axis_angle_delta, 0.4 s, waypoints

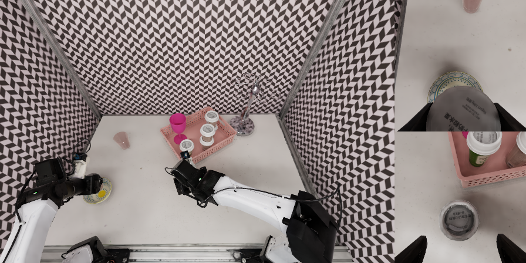R 265 -17 122, 55 22 -81, 38 -93 1, 84. L 248 373 135, 57 3 -82, 4 -100 -1, 67. Camera -44 -55 793, 64 1 -77, 0 -100 -1

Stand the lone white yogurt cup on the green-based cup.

right rotation: 0.20 0.65 0.74 0.1
left position: 0.2 0.8 0.0; rotation: -0.43 -0.90 0.01 1.2; gripper: 6.4
